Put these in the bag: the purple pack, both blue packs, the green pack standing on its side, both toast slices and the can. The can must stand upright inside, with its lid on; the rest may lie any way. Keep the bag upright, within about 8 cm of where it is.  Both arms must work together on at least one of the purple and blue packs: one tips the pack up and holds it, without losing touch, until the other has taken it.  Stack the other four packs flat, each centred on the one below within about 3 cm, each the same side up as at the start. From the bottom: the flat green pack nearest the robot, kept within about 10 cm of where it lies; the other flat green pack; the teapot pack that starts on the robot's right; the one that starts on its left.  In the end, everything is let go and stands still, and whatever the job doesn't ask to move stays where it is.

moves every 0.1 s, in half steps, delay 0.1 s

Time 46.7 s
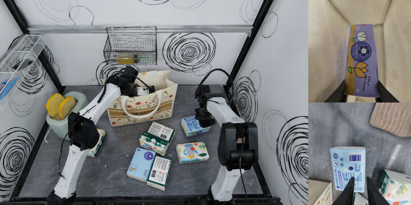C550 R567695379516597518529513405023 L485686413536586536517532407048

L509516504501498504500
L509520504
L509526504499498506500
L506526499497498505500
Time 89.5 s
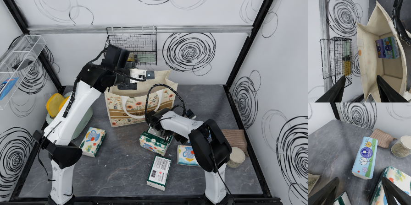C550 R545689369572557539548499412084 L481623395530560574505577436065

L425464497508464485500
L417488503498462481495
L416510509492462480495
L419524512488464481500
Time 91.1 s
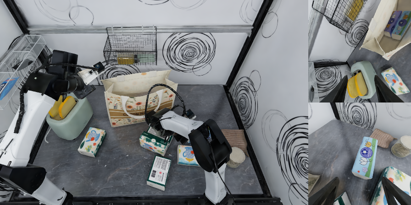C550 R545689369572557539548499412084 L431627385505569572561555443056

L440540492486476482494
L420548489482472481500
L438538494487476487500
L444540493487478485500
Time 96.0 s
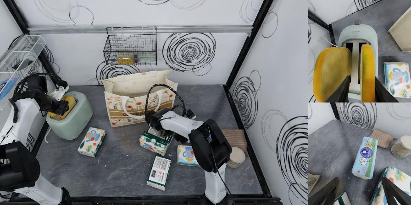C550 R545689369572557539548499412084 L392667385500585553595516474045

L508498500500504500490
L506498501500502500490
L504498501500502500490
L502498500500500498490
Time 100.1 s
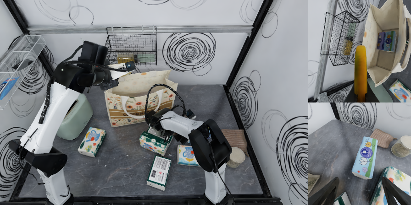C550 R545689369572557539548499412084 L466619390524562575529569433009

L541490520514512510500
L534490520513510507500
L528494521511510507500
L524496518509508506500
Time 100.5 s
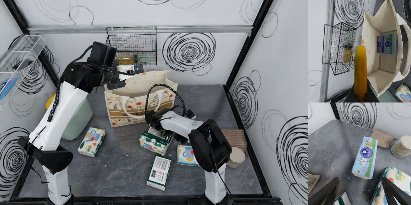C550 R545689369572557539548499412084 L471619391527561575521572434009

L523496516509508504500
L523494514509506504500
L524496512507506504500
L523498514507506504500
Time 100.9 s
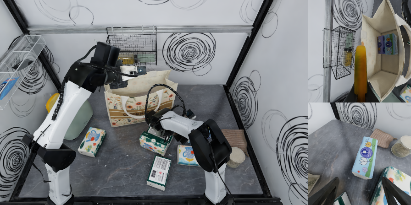C550 R545689369572557539548499412084 L473620393528560575515574434009

L520500513505506503500
L514498510506504501500
L510494509
L509492506
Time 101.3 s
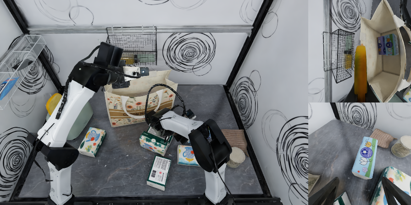C550 R545689369572557539548499412084 L475621394528561574512575435009

L509494506
L507494506
L507494506
L505496503
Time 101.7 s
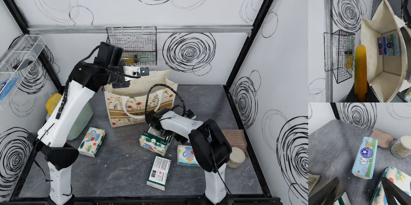C550 R545689369572557539548499412084 L476620394529560575511575435009

L505498503
hold
L500492500
L498492500
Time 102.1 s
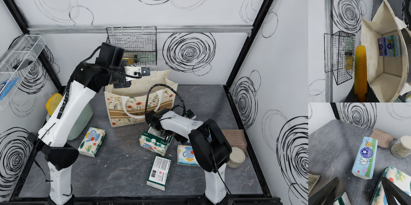C550 R545689369572557539548499412084 L477621395529559575511576436009

L498494500
L498494500
L499494498
L498494500
L498494500
L498496500
hold
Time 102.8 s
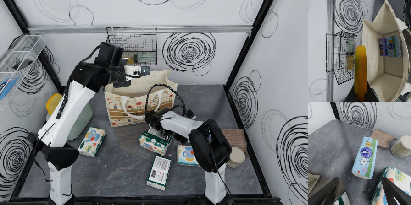C550 R545689369572557539548499412084 L477619395530558576512577437009

L498508500
L498508500
L498508500
L498508500
L498508500
L498508500
L498508500
L498506500
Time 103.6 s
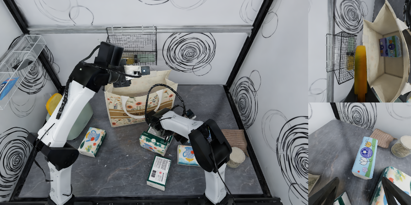C550 R545689369572557539548499412084 L477620395530558576512576437009

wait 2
L498496500
L499496498
L498524510488500497500
L495552519479502495500
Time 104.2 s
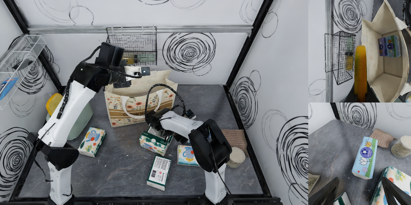C550 R545689369572557539548499412084 L477621395529559575512576436009

L498570524473504494500
L494592534467506492500
L496600536463508489500
L499598531463508489500
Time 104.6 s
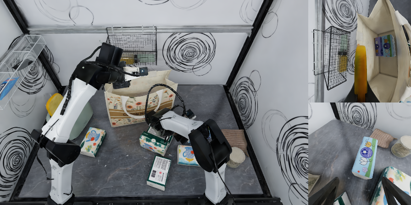C550 R545689369572557539548499412084 L474630399532567567514567427009

L499600531465508490500
L497598528465508490500
L496588526469508491500
L495592528474504498500
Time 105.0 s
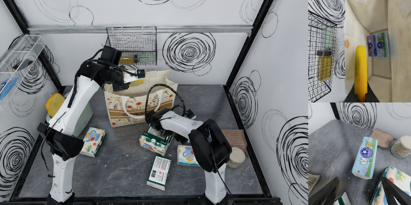C550 R545689369572557539548499412084 L473642403535575557516555418009

L500594525476500505500
L504580519482500506500
L494584515485494519500
L485586513489490530500
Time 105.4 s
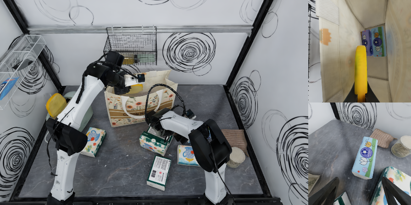C550 R545689369572557539548499412084 L472656407532582548515546412009

L469590509488488540500
L462598505487488548500
L461602501480490541500
L463592501480492530500
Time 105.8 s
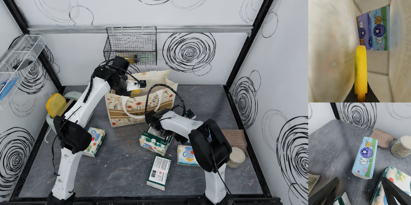C550 R545689369572557539548499412084 L468667409515588546513544411009

L467574500483494521500
L476558498484496515500
L478554497484494508500
L481556495481492504500
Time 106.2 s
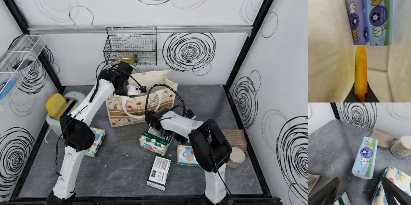C550 R545689369572557539548499412084 L465676409506591540511540409009

L481550495482490500500
L482540496484490496500
L487534495485492494500
L491536494485492494500
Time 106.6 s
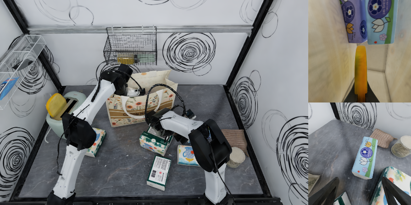C550 R545689369572557539548499412084 L463680408504593536516535408009

L492540492483492494500
L494542492484494496500
L494536492486496497500
L494530492488498497500
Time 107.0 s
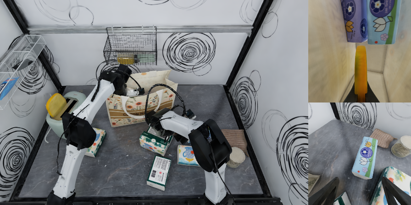C550 R545689369572557539548499412084 L462682408505594533520532407009

L494528492488500499500
L495524495490500500500
L495522497492500500500
L495522497492500500500
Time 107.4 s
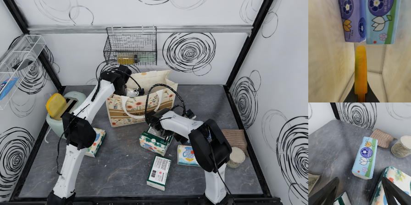C550 R545689369572557539548499412084 L462683408505595532520530407009

L495518497494500501500
L497512497
L499504498
hold
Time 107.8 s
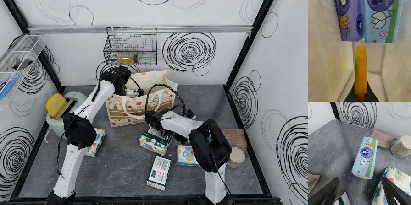C550 R545689369572557539548499412084 L461686407505596529521527406009

hold
hold
hold
L500500500500500500521
L500500500500500500521
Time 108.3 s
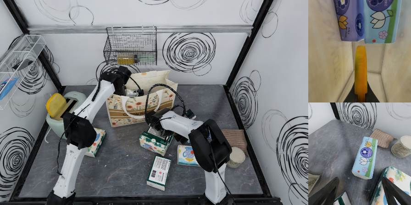C550 R545689369572557539548499412084 L461686407505596529521527406012

L500500500500500500514
hold
hold
hold
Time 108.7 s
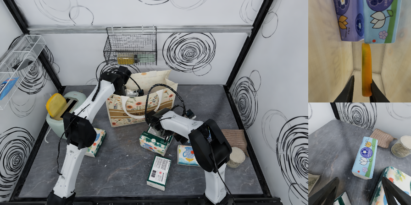C550 R545689369572557539548499412084 L461686407505596529520527406029

L505478503509510506500
L510456509518518510500
L523422507527522508500
L531392507534520502500
L544372504535518484500
L549358501534514469500
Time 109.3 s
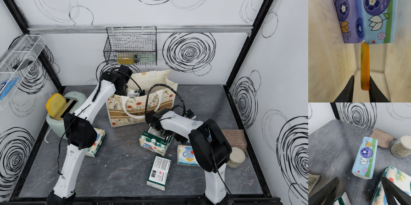C550 R545689369572557539548499412084 L463682408504594533512533406029

L547352501531514456500
L548356499528516451500
L538352488526518453500
L523348481527518457500
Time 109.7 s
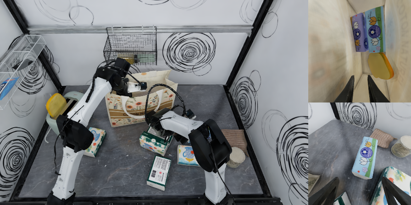C550 R545689369572557539548499412084 L470667408523588542513540409029

L522338466534514471500
L527326455543508485500
L523364462537506492500
L526370461541502501500
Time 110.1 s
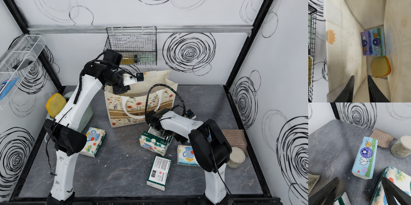C550 R545689369572557539548499412084 L472649404535579550515548414029

L521368462546498507500
L512354460555494509500
L507332454562492508500
L495356468552492504500
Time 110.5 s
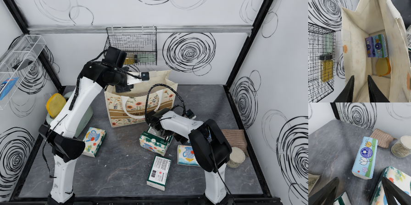C550 R545689369572557539548499412084 L477636397533572561510561422029

L462386477535478492500
L438422483515468481500
L413448484504460474507
L399454484499456469507
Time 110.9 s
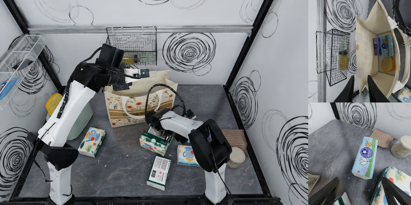C550 R545689369572557539548499412084 L475624393529564571515570430031

L415458484500462473500
L421460487502464474500
L421474485498466475500
L419486485495468478500
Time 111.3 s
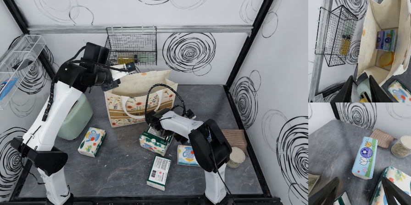C550 R545689369572557539548499412084 L461623391521565573535564432035

L413484484495468476506
L417486478496470474506
L421486477495472476500
L419488477495472476500
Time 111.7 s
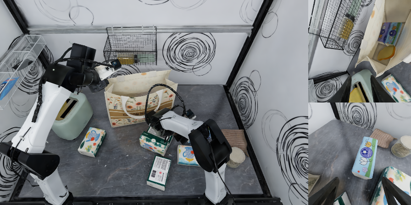C550 R545689369572557539548499412084 L447626391514569571551556435041

L421490479495472476500
L423498478495472476500
L423498478495472476507
L424498476495472476507
